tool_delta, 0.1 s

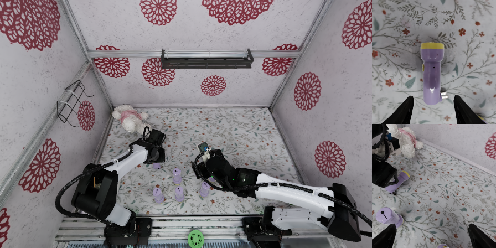R 70 671 364, -41 50 76, 84 -12 53, 93. L -160 806 440, -2 93 36, 100 -1 7, 59. Camera 888, 0 77 64, 100 0 0

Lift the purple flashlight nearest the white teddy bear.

R496501501499502498501 L504497503501502500501
